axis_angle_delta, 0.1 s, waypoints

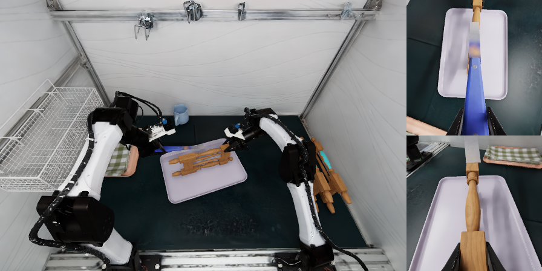R 426 -52 126, -25 85 -46, 96 28 0, 26. L 339 206 246, 20 -52 -83, -93 -36 0, 26. Camera -58 59 795, 64 -1 -77, -2 -100 0

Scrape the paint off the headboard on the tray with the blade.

right position: 0.0 0.0 0.0; gripper: 1.9
left position: -0.3 -1.7 0.9; rotation: -0.82 -0.37 0.43 4.7; gripper: 2.0
